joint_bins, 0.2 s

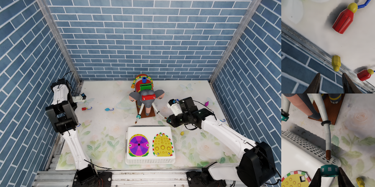R joints 26 77 57 -39 -14 2, 286 -128 138, 35 43 -83, 48 -85 -23, 26. L joints 26 134 119 -72 -10 73, 411 531 62, -3 17 -98, -74 -66 -9, 38. Camera -123 63 882, 64 -2 -77, -1 -100 1

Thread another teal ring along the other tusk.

128 128 128 128 128 128 58 127 135 138 127 130 128 102
